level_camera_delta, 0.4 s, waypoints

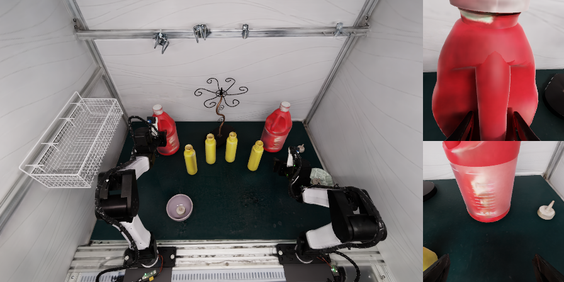R 361 781 530, 1 40 91, 100 4 -3, 94. L -257 690 645, 13 30 94, 99 -5 -11, 45. Camera 880, 0 76 64, 100 0 0

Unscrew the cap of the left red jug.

R500500500 L502500506529482504501
